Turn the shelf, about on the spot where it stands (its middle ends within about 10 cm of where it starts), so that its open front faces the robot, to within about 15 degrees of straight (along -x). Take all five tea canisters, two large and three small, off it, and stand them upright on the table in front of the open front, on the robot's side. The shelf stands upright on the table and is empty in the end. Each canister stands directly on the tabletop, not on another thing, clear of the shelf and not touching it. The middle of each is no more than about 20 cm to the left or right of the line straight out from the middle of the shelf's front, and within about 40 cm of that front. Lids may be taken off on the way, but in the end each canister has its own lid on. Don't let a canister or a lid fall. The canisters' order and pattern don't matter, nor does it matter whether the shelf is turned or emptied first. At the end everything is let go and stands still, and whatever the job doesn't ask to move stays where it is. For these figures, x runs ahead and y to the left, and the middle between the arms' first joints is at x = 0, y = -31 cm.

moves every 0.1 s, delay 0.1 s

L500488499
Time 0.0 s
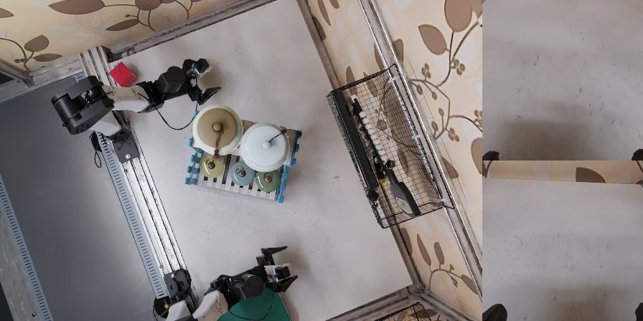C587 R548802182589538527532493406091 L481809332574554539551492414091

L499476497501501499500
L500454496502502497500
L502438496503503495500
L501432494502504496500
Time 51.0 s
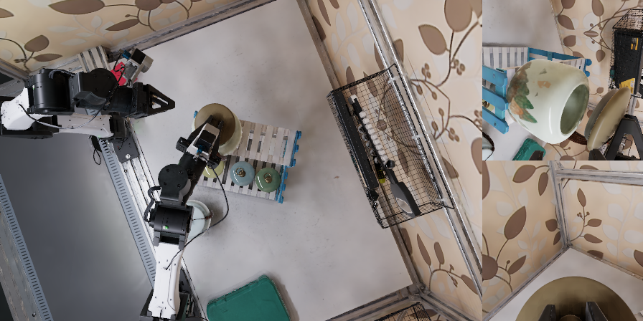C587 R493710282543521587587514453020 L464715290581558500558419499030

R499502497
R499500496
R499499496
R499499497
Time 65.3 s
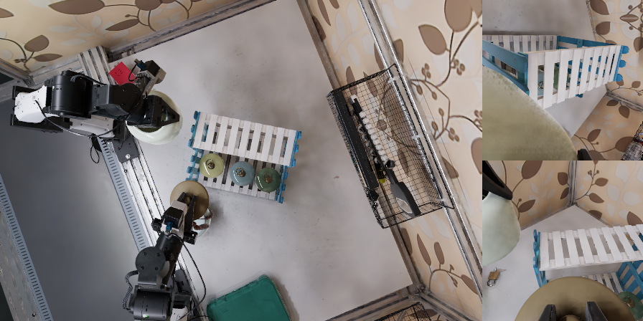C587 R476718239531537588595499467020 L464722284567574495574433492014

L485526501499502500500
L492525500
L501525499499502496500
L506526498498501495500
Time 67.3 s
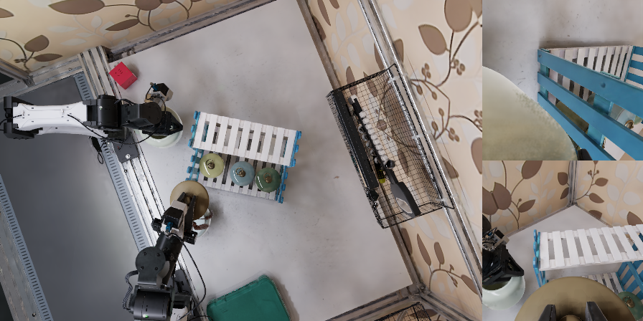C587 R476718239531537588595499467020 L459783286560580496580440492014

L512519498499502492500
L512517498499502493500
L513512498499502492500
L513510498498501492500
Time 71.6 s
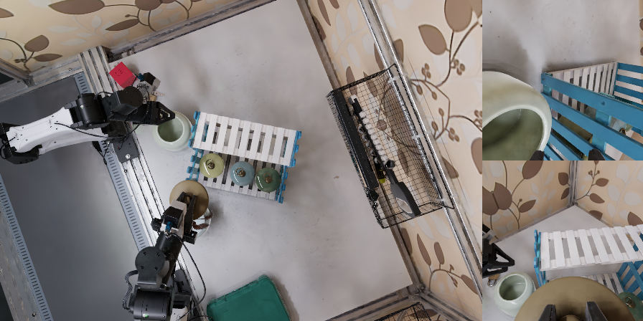C587 R474719240529537588595499469020 L451779296568573505573433488029

R485529516 L495487515516512505500
R485532518502503500490 L497491511515513505500
R486530519503504500490 L498494509514513505500
R489524518504505500490 L499494508513512504500
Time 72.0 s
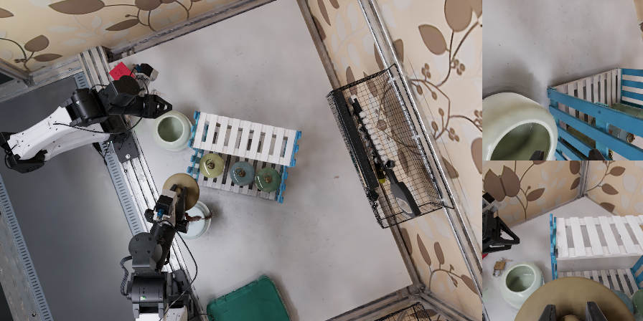C587 R468730244527540588596498472020 L451775301566574510574438475029

R489523518505505501490 L500494508512511504500
R489524517505506501490 L500493509512510504500
R487526517505505501490 L500493509512510504500
R487527518504505501490 L500492510513510504500
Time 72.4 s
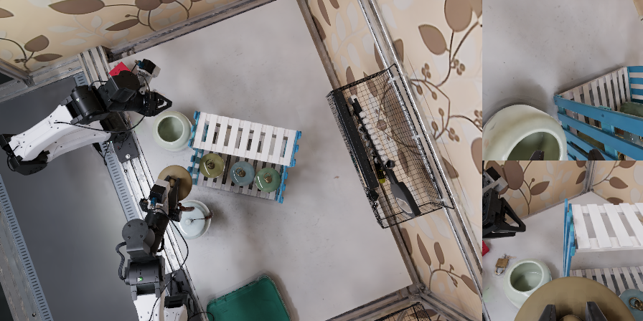C587 R462741250527539588596497472020 L451772304565575513573443462029

R487528518504505501490 L500493511513510504500
R488526518505505501490 L500493511513509505500
R487527518505505501490 L500493512513509505500
R486528518504505501490 L500492512513509505500
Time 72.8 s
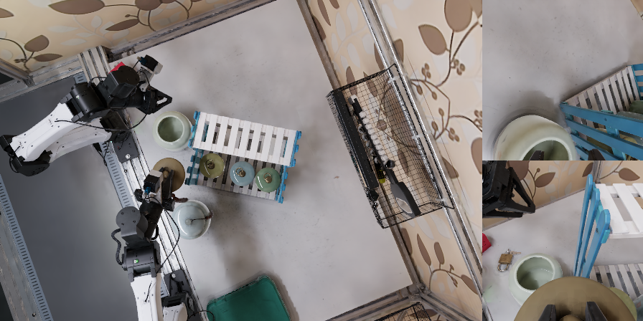C587 R455753255527540588596497472020 L451770306564575516571450451029

R487526517504505501490 L499492513513508505500
R487526517504505501490 L499492514513509506500
R488527516504505500490 L500492514514509506500
R489524515504505500490 L499493513513508506500
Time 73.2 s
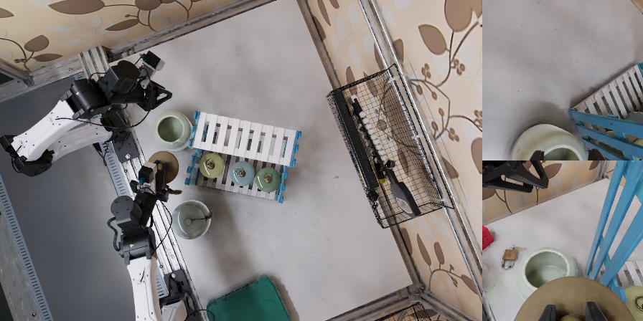C587 R449764261527539588596497471020 L452767310563575519569458441029

R489525514504504501490 L499492514514509507500
R490523513504504501490 L499491515514509507500
R495515510504505501490 L499492513512508506500
R496512508503504500490 L499493513513509507500
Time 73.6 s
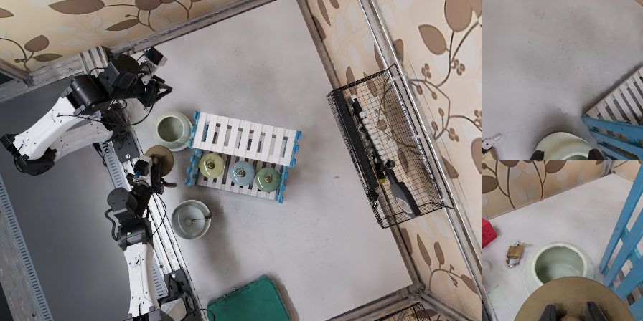C587 R443775266527538588596497471020 L453764314561576524565470430029

R497510507503504500490 L499492515514510508500
R499507504502504500490 L500489517515510508500
R501505502501504500490 L500490516514510508500
R504501500501504500490 L499493513513509508500
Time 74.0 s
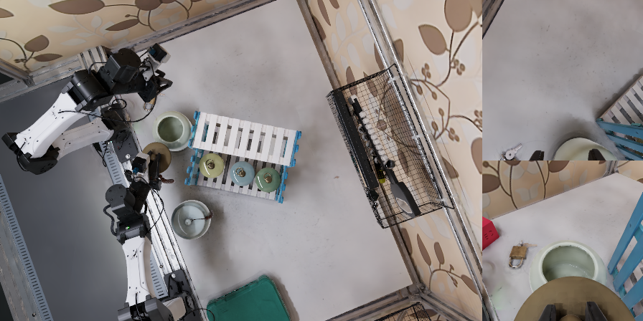C587 R441777268528537589596498471020 L453762318559576527561481423029

R505499499501504500490 L498494511511507507500
R505500499501504500490 L498494510510506506500
R505501499500504500490 L498494510509506506500
R504501499 L498495508507505505500
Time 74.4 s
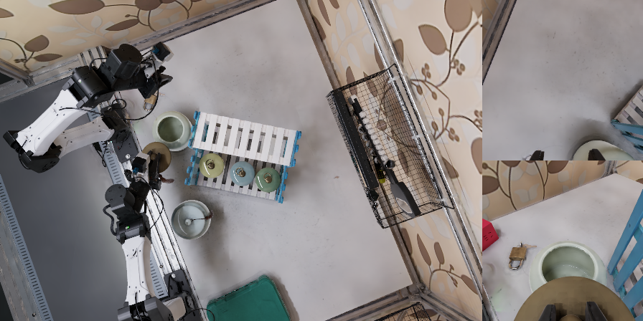C587 R442777268529536589595499470020 L453760321557576531556491418029

R502502499 L498496507507504505500
R501502500 L498496507506504505500
L498497506505503504500
L499497504504502503500
